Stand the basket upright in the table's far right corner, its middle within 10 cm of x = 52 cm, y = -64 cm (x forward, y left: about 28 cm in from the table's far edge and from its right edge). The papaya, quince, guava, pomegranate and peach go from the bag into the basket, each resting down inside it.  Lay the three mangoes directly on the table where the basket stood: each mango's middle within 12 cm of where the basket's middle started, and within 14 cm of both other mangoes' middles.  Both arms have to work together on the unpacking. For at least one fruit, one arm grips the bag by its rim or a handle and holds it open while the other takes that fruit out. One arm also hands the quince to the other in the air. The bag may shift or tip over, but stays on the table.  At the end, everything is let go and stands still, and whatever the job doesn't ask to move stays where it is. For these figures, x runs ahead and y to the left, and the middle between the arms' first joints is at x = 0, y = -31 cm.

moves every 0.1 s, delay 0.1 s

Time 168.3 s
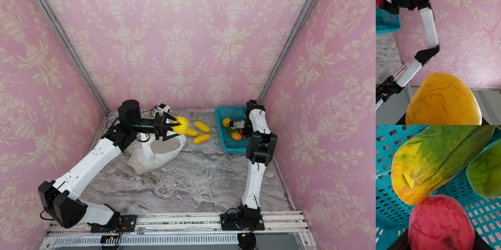C551 R596708401519597512528483594060 L494620343600508497508400497059

R503513497497501499500 L500502501
R503514496497501499500 L500502501
R503513495497501499500
R502511494497501499500
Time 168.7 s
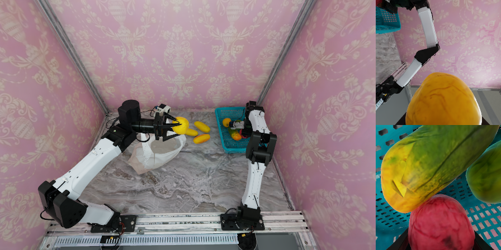C551 R597711401519597512528483594060 L494620343600508497508400498059

R502508495497501499500
R502505495497500499500
R502504495497500500500
R501504494497500500500
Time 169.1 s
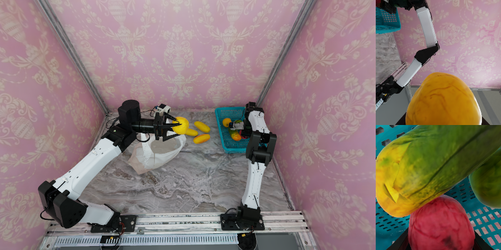C551 R597712401520597513528482594060 L494620343600508497508400498059

R502504494496501500500
R502504494496501499500
R501503494496501499500
R500499496
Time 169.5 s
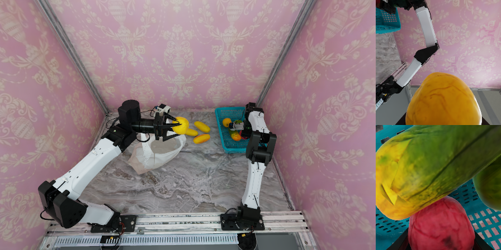C551 R597713401519598511528484595060 L494620343600508497508400498059

R500497496
R500498498
hold
hold
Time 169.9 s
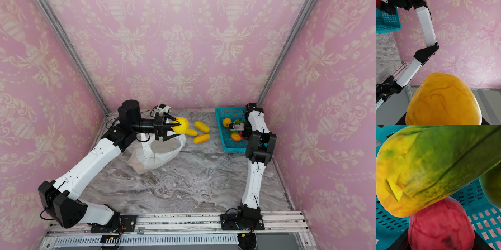C551 R597713399520598508528486595060 L494620343600508497508400498059

hold
hold
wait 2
R499500501501500501522
R499500501501500501522
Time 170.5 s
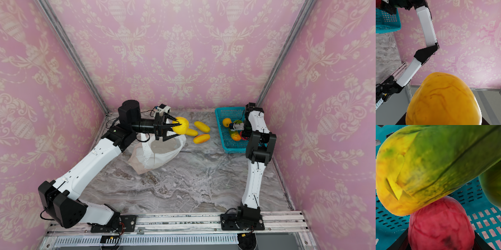C551 R597713400520598508529486595068 L494620343600508497508400498059

R499500501501500500514
hold
hold
hold
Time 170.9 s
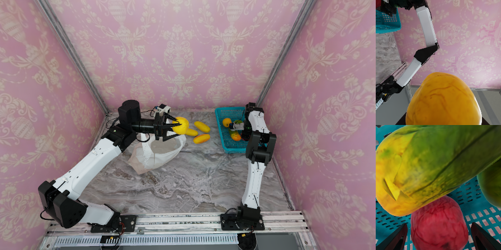C551 R597713400520597509529485595082 L494620343600508497508400498059

R498477493500499502500
R498452487500499503500
R494430482503500507500
R491412479506500511500
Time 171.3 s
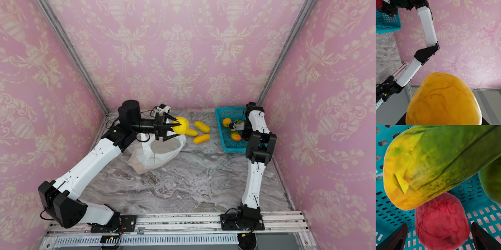C551 R597707399519598508529486595082 L494620343600508497508400498059

R492430479505500510500
R481435472505499514500
R469443464504498518500
R455444458505498521500
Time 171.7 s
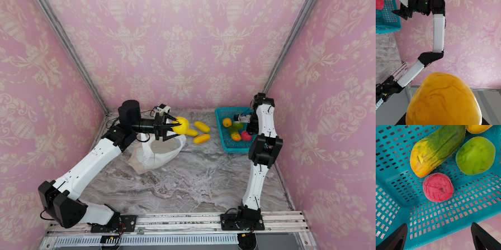C551 R594688394509599515532483593082 L494620343600508497508400498059

R448442454507498523500
R443443453508499523500
R441445456508499524500
R440449458509500525505
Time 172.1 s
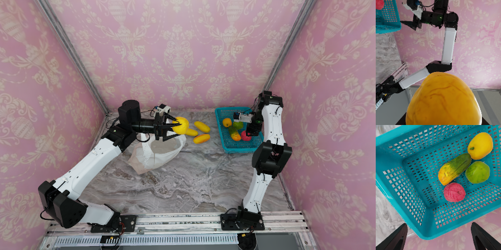C551 R581671380490597521535483592082 L494620343600508497508400498059

R437452458509499525505
R437452457510499526500
R437448458511499526500
R438447458510499527500
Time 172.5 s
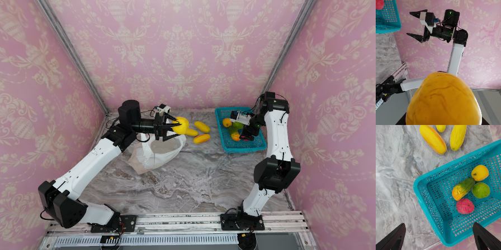C551 R565658367470591530539483591086 L494620343600508497508400498059

R438448458508498527500
R438450457505498527500
R439451456504498527500
R440451455501499526505
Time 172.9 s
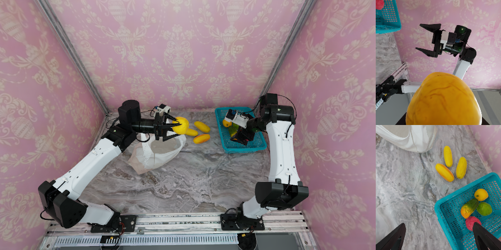C551 R548644355451579536541484590086 L494621343600508497508400498059

R442451454500500526505
R443450455500500525500
R444449455500501525500
R443449461502502526500
